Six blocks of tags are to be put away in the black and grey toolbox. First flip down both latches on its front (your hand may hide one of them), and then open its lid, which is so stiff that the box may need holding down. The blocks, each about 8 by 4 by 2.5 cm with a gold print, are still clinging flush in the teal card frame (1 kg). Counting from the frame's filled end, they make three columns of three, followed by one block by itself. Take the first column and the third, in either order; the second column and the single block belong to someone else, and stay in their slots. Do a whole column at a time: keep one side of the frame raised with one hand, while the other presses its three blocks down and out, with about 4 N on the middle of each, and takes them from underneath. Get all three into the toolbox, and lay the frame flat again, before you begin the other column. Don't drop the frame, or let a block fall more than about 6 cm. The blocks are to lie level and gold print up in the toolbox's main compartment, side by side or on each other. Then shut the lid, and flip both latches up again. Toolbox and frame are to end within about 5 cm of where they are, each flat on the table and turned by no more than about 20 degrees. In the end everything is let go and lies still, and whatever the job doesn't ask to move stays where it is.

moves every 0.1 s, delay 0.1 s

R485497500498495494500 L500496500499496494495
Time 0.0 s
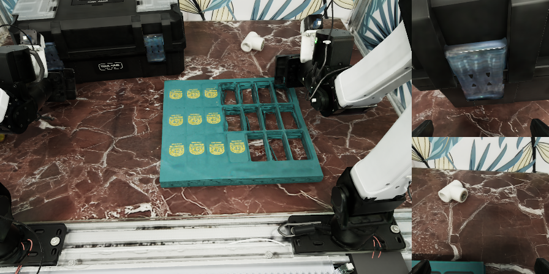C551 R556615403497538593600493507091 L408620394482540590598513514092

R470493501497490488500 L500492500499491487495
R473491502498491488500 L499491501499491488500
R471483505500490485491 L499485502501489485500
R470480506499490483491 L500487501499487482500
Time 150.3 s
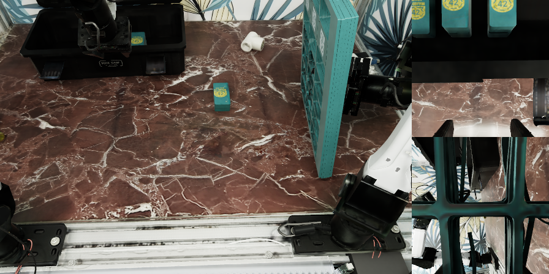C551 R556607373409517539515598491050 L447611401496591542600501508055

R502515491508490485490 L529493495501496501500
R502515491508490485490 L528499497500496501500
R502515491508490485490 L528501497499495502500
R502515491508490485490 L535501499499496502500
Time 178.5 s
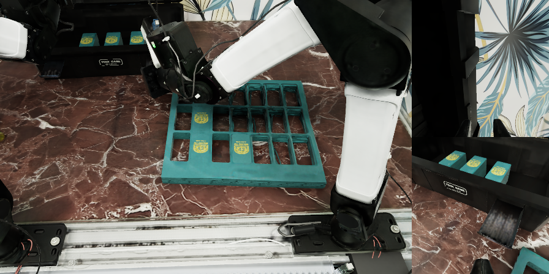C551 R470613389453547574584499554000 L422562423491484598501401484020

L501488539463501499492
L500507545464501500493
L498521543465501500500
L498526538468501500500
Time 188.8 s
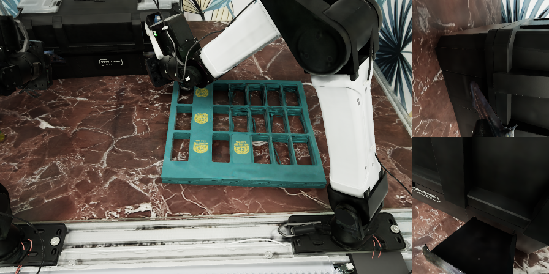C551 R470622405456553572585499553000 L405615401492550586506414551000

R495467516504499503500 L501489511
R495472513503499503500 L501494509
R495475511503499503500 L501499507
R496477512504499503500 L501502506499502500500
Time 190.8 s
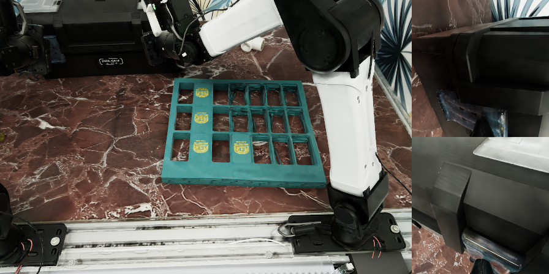C551 R468612413453549573584500554000 L405610409494549587507414550000

R501495503
R501496503
R500496502
R500496502
R500497501
R500498501
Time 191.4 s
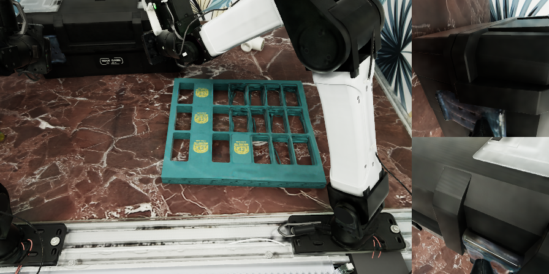C551 R468611414452548574584500554000 L405610409494549587507413549000

R503497488500501499514 L500502484498499500514
R505495475499502499509 L501503470496499499510
R507495466499503498507 L502503460494499499506
R507497468497502498500 L502503467494500499500
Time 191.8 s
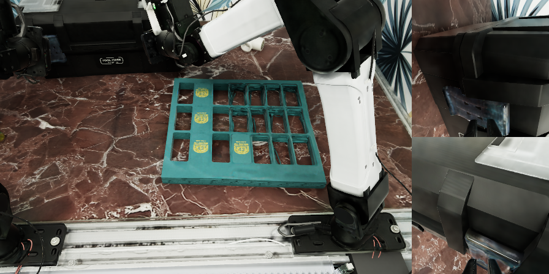C551 R469610413455546576586499552010 L405609405494549587507413549011

R499485460497498499531 L501486469497499500530
R494476451496494499531 L501474467499499500531
R496485455494494498516 L501480470499499500517
R498497464493495497500 L501492479
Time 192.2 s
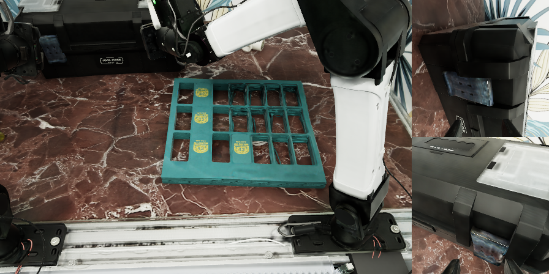C551 R470600407455541580587499550040 L406599398494545589508411545039

R501517474491496495500 L500516486492499499500
R502531478489496493500 L500525488490499499500
R501531477489496493500 L500522490491499499500
R501530478490496493500 L500519491493499499500
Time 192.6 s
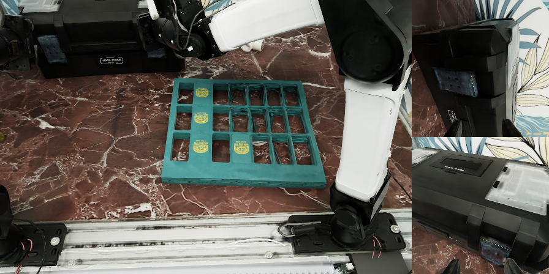C551 R469594405454538580587500550040 L406596396494543590508410544039

R500526479491496494500 L500516492494499499500
R499516484493496496500 L500510495496499499500
R500506491496497498500 L500503498
R500500496
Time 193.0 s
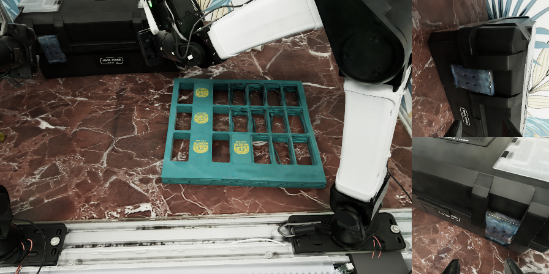C551 R470602400454547576585499552040 L406601394494549587507413549039

R500498498 L500498500
L499497501
L500497501
L500497501
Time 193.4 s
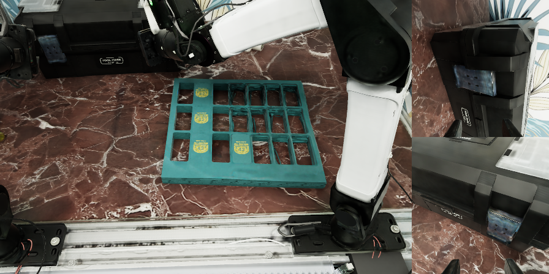C551 R470601399453547575585500553040 L406601394493550587506414550039

L500497501
L500497501
L500497501
L500497501
L500497501
L500497501
L501497501
L500497501
L500498501
L500498501
L500498501
L500498501
L500498501
L501498501
L501498501
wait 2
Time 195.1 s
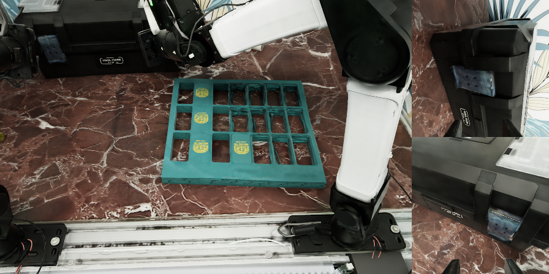C551 R470601399453548575585500553040 L406601394493549587506413550039

hold
hold
hold
hold
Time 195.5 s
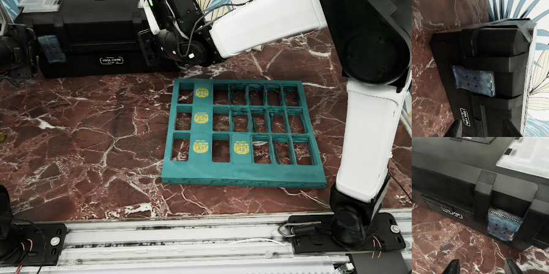C551 R470601399453548575585500553040 L406601394493549587506413549039

done
